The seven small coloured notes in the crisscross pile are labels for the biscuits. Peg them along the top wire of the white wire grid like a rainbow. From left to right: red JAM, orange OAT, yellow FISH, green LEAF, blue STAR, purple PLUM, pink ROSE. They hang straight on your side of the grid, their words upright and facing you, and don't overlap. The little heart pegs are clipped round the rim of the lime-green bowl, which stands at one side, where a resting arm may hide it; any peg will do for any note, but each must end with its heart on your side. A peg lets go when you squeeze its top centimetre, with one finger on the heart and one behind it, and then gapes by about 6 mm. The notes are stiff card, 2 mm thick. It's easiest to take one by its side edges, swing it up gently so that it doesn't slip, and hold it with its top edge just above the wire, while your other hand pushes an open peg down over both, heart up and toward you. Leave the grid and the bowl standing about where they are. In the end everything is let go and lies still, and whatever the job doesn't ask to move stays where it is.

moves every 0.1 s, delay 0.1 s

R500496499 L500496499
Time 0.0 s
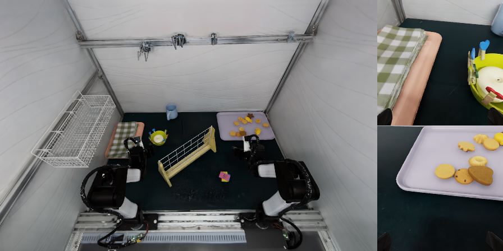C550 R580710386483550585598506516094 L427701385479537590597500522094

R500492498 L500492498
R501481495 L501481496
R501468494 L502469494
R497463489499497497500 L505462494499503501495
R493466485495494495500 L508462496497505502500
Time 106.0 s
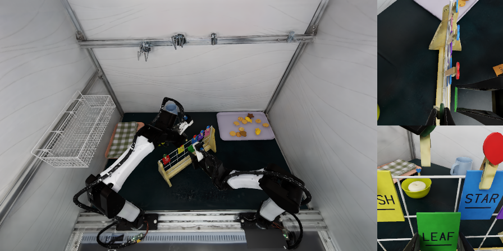C550 R503683365441519579580500560035 L497659369551574544566499425007

R491469501508496507490 L507490496502503496493
R492471502507497507490 L504497498
R492473501507497506490
R493474502506497506490 L500502500
R495480501505498505490 L500502501
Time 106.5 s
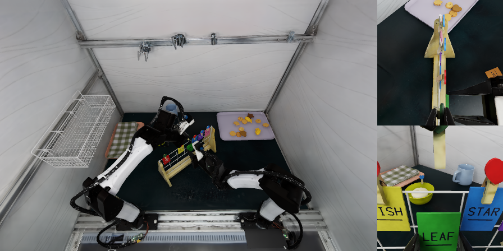C550 R501679365439514578579500562036 L499655367556570544563498422007

R497488500503499503490 L499502501
R499494500 L499502501
R500498500 L499502501
L499502501
hold
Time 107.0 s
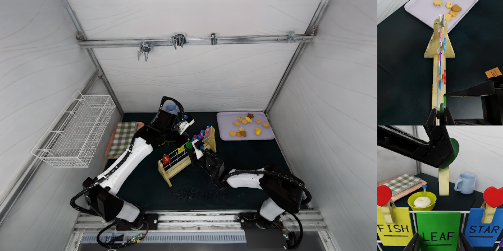C550 R500675365437509578578500563036 L499655367556570544563498422007

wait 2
R499500501 L500502500
R499500502 L500502500
R498500503 L500503500
R497501504 L500503500
R498503503 L500503499
R499506503 L500504499
R500509502 L500504499
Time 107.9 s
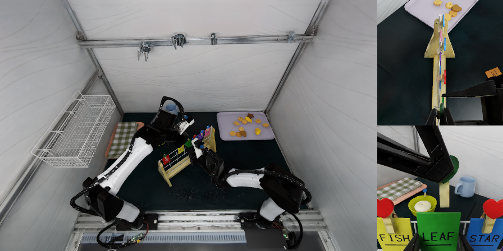C550 R499673366437507578578501563036 L499655367556570544563498422007

R500509502 L500505499
R499509501 L500506500
R499509501 L501507500
R499508501 L501508501
R500506501 L501508501
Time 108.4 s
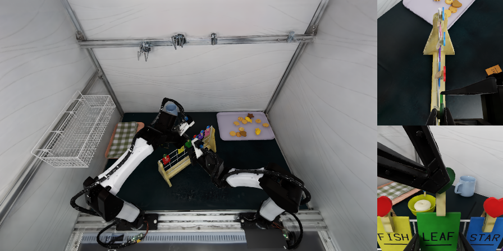C550 R499673366437508578578500563036 L499658367555572542563497422007

R500504501 L501505501
R500502500 L501500502503500498493
L501497501503500498493
L501495501503500498493
L500494500503500498493
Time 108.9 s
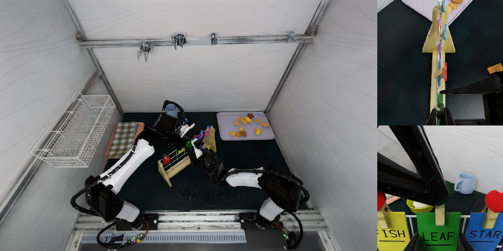C550 R499675367438510578578500562036 L499662367555572542563497422007

L500494500503500499493
L500494500
L500494500
L500494500
L500495500
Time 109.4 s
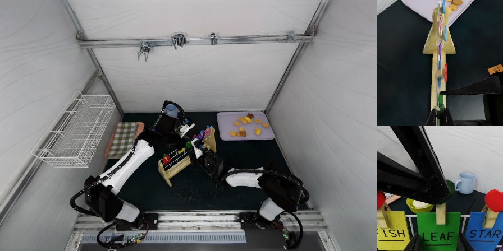C550 R499675367438510578578500562036 L499661367556571543563498422007

L500498500
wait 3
R500499500
L499500500
L499500501
R499500500 L498500502
L498501502
L499502502
R499501500 L500504501
R499502500 L500507500
R499503500 L501508500
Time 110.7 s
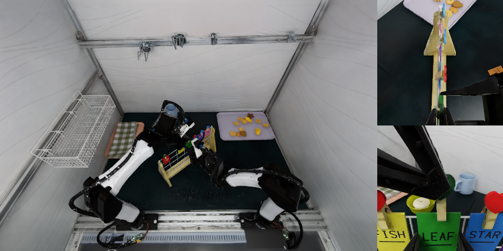C550 R499675367438509578578500562036 L499660367556570544563499422007

R499503500 L501508500
R499502500 L500506500
R499502500 L500504500
R499502500 L499503500
hold
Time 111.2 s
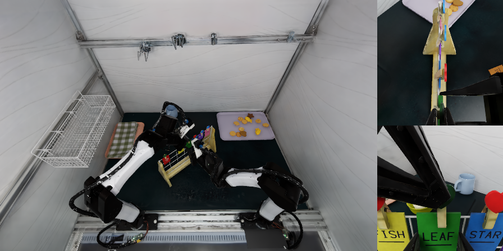C550 R499675367438509578578500562036 L500662367556570544563498422007

hold
R500502499
R500502499
R500502499
R500502499
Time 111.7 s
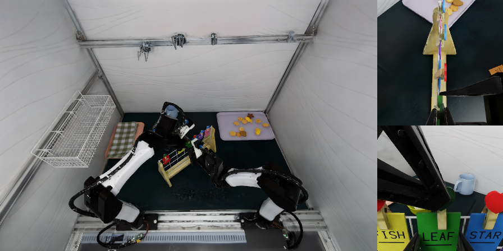C550 R499675367438509578578500562036 L500663367556570544563498422007

R500502499
R500502499
hold
R500502499
L500499499
L501498499500500501494
L501494499502499502494
L501491499504498504494
L500487499506497506494
L500483499507497506494
L500480499507497506494
R501502501 L501478500507497504494
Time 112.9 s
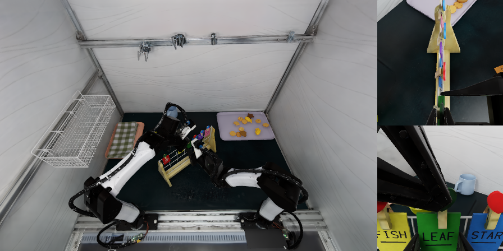C550 R499675367438509578578500563036 L500662367551572547564505423007

R502501499 L501479500506498503494
R503500497 L499483501505498502494
R504500496 L498486502503498501494
R504500495 L498488502503499500494
R504498496 L498488502503499500494
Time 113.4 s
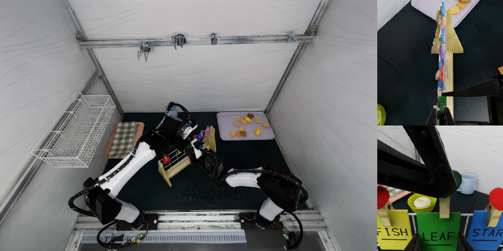C550 R499676366437509577578500563036 L500660366548572550564510424007

R504495497 L498488503503499499494
R504494498 L498489502
R504494498 L498492502
R504494498 L499495501
R504493498 L500497501
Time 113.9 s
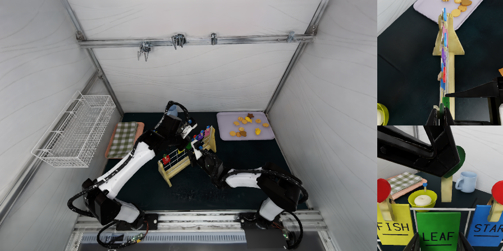C550 R499677366437510577578500563036 L500658366548571552565512424007

R503493499 L500497501
R502495500 L500496501
L500497501
L500497501
hold
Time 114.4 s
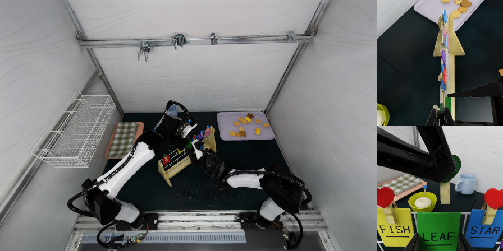C550 R500675365437509577578500563036 L500657366548570552565512425007

hold
hold
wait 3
R500501500 L500501500498500500494
R501502500 L499500502493501497494
R501502500 L497501503489502494494
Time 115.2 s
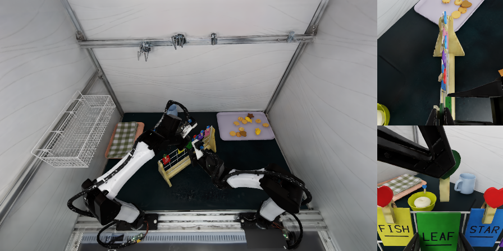C550 R500675365438509578578500563036 L500656366549570552565512425007

L498505504486502493494
L501512501484503494494
L505515497487504496494
L506513496490503498494
L505511496493502499494
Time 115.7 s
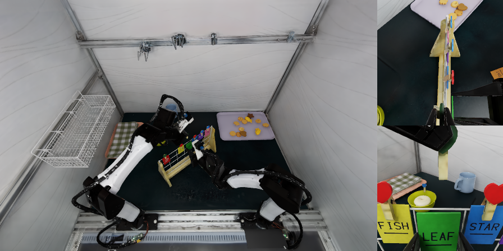C550 R500675365438510578578500563036 L498654369553571545564501423007

L504510498494501499494
L504510499495501499494
L504510499495501499494
L503509500496500499494
L501506500
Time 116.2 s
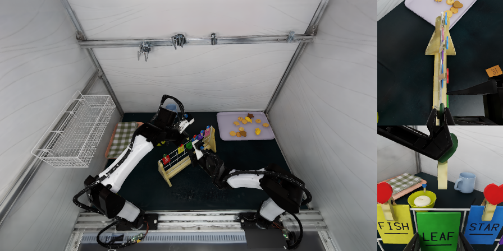C550 R500675365438510578578500563036 L499655368555573542563497422007

L500503500
L500503500
L500503500
L499503500
L499503500
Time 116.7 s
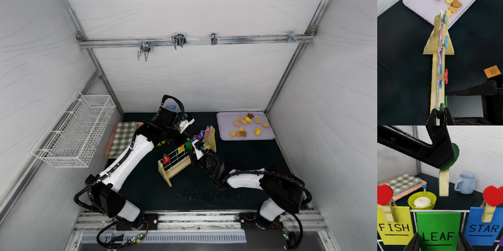C550 R500675365438509578578500563036 L499656368555573541563495423007

L500503500
L500502500
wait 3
R498501502
R498501503
R497501505 L501499500
R495499506 L501499499
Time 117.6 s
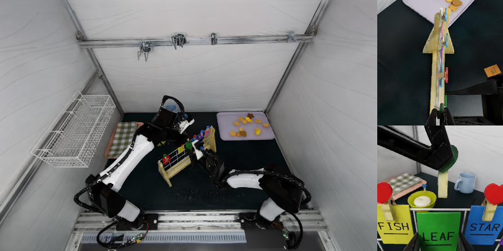C550 R500676365438510578578500563036 L499657368555573540563495423007

R495497505
R496493504 L501500498
R497491504
R497490503
R497490503 L500501499
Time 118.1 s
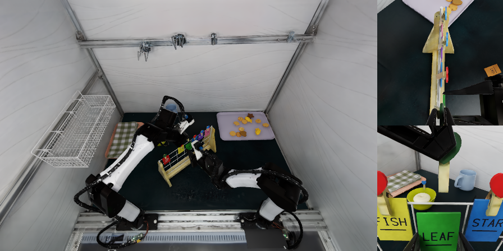C550 R500678366438511578578499563036 L499657368555573540563495423007

R496490503 L500503499
R497491503 L500506499
R498495502 L500505499
L500501500
R499498499 L499500499
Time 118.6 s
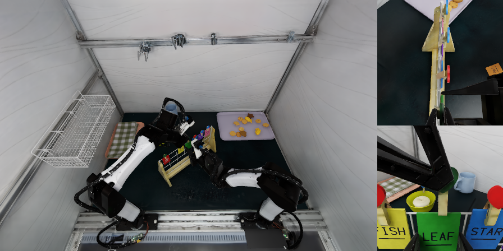C550 R499676367438510578578500562036 L499660368555574540564495423007

R498496499 L499498498
R499496499 L499498497
R499496500 L498498497
R499496500 L498498497
R499496500 L498498497
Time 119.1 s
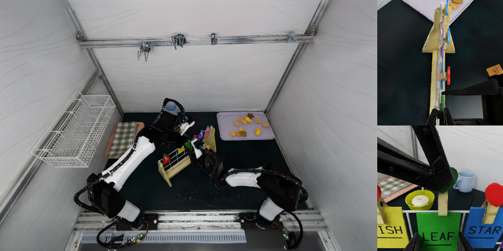C550 R499676367438511578578500562036 L499661368555573540563495423007

R499496500 L498498497
R500497500 L498499498
R501498500 L498499498
hold
hold
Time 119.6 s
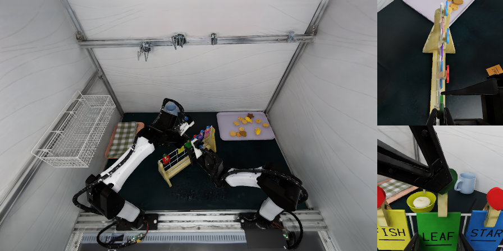C550 R499676367438510578578500563036 L499660368555573541564495423007

hold
hold
hold
hold
hold
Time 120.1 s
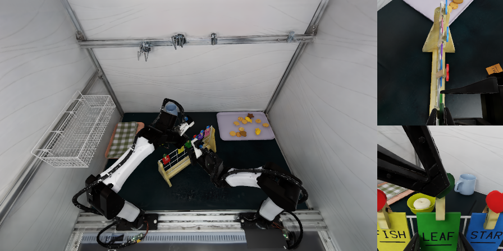C550 R499675367437509578578500563036 L499660367555573541564495423007

hold
R500502500 L501499501
hold
R499502500 L501500501
R499502500 L501501501
R499503500 L501504501
R499503500 L501507501
R499503500 L501507501
R499502500 L502505501
L502504501
L502504501
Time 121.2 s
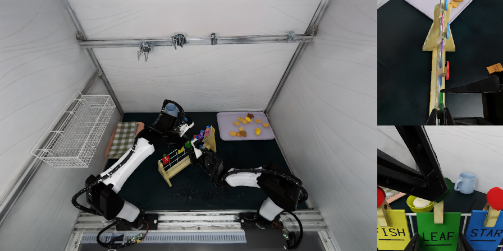C550 R499676367438510578578500563036 L499662367555573541564495423007

L501504501
L501504501
L501503500
L501503500
L501503500
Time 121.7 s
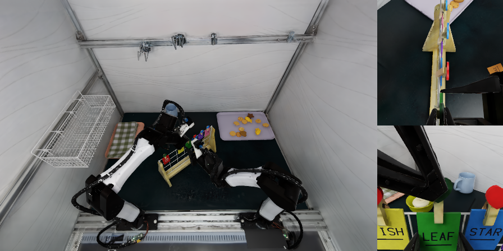C550 R499676367438510578578500562036 L499662367555573541564496423007

L501502500
hold
R499498499
R499498499
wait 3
R499499498
R499500498 L501500499
R499500497
R499500497
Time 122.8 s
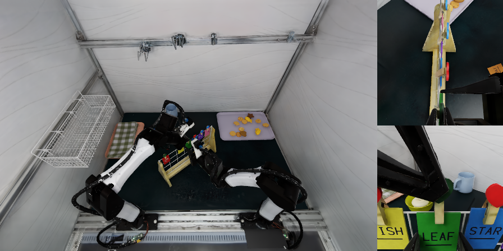C550 R499676367438509578579500562036 L499662367555573541564496423007

R501503499
R501504500
R501503500
R501502500
R501502500
R501502501
R501502501
R501502501
R500502501
R500502501
R501502501
R501502501
